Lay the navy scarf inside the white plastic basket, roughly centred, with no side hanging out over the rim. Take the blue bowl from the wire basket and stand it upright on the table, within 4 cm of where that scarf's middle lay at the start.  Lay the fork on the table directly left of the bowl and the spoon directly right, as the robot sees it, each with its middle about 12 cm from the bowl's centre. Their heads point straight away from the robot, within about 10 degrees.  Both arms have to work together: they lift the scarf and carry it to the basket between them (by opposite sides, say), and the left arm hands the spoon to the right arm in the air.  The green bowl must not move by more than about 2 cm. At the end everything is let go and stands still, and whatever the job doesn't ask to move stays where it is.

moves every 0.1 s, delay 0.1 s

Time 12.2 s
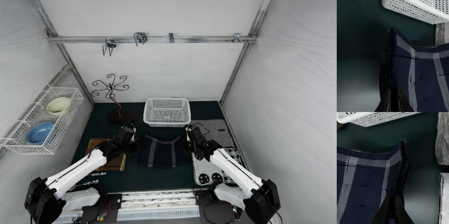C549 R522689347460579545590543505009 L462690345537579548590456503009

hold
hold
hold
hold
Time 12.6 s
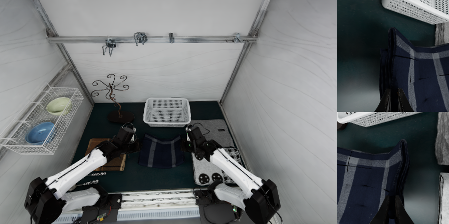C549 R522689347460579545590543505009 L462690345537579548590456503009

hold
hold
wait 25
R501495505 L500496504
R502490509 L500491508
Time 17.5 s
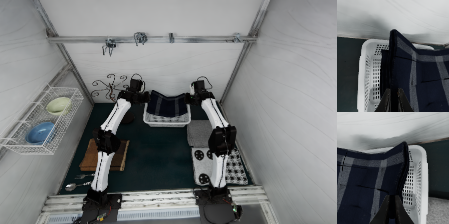C549 R531669424463570561591540509009 L469669424535569563591459494009

R502505503 L497509498
R503505503 L497508499
R503504504 L498506500
R503504504 L498506500
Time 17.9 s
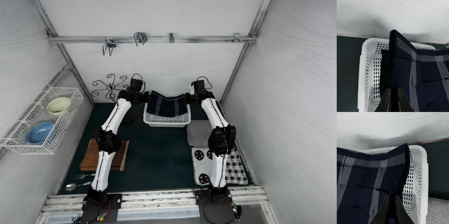C549 R531670424463571560591540510009 L469669424535570562591460495009

R503504504 L498506500
R503502503 L500506500
R502500502 L501506500
R501499502 L501506500
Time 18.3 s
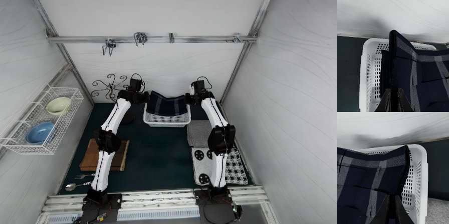C549 R531671424462571559591540510009 L468670424535570562591460494009

R501498502 L501505500
R501499502 L500503499
hold
hold
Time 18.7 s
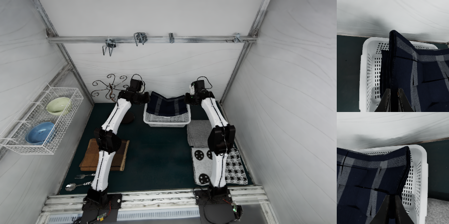C549 R531671424462571559591540510009 L468671424535571561592460494009

hold
L501497500
L501497499
R501499501 L501496499
L501497500
L501496500
L501496500
L500496500
L500496500
L500497500
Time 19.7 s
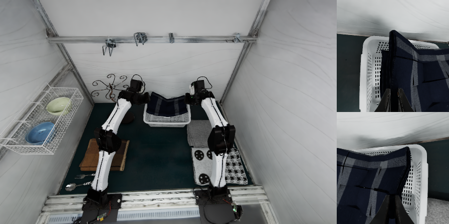C549 R531671424462571559591540510009 L468672424535571561592460494009

L500498500
hold
L500502499
L500502499
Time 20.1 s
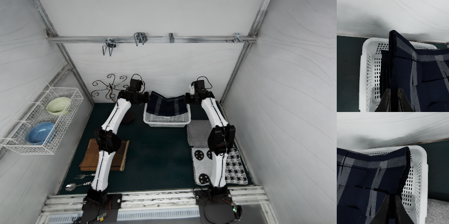C549 R531671425462571560591540510009 L468671424535571561591460494009

R500506501499501500492 L501509501
R500511502 L502515502499500501493
R500525505497501499492 L504528506497500502493
R499537508495502498492 L506533508497500503493
R498544510495502496492 L507538510497500504493
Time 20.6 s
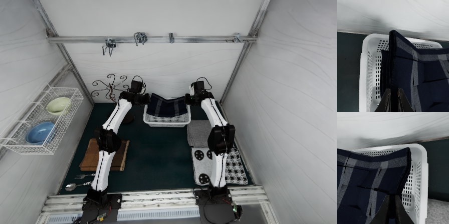C549 R531674425462572559591540510009 L468676425534573559592461495009

R498549510494502495492 L508547510496500505493
R497549507495502494492 L509549507496500506493
R495546505496501493492 L509546505497500507493
R494544503497501493492 L508546503498499508493
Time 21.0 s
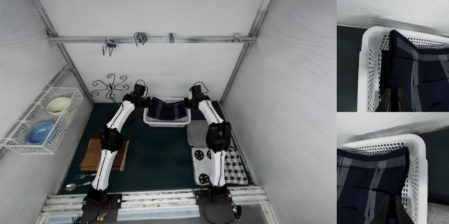C549 R532688428466576555593537506009 L468688427531577556593464497009

R493543503497501492492 L508548502498499508493
R491542502497500492492 L509548501497499507493
R490540501497500493492 L510546500497500506493
R490532500497499495492 L511538499497500505493
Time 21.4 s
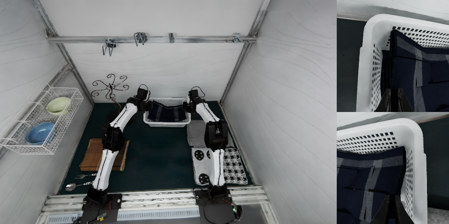C549 R532699428473580553595530503009 L468699428525580555596471499009

R490525500498499496492 L513531498498501503493
R490517500 L514524498
R490513500 L516519498
R490512500 L516517497
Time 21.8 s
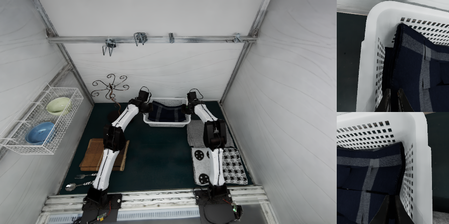C549 R532704428476582552596527502009 L467703429521582554597475501009

R491511500 L516517497
R490511500 L516517497
R490511500 L516517497
R491510499 L515516497
